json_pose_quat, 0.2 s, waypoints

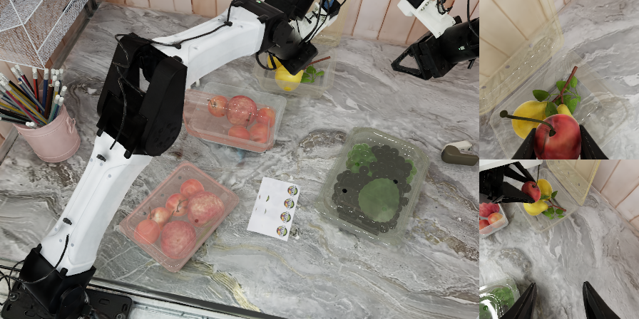R 508 -187 179, 37 54 -76, 81 -58 -2, 50. L 562 6 103, 59 -27 -76, -63 -74 -22, 39. Camera -111 6 720, 53 10 -84, 19 -98 1
{"right": {"position": [0.508, -0.187, 0.179], "rotation": [0.167, -0.834, -0.426, -0.307], "gripper": 0.050}, "left": {"position": [0.562, 0.006, 0.103], "rotation": [0.014, 0.867, -0.360, 0.345], "gripper": 0.039}}

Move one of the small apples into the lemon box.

{"left": {"position": [0.576, -0.008, 0.129], "rotation": [0.020, 0.844, -0.363, 0.393], "gripper": 0.036}}
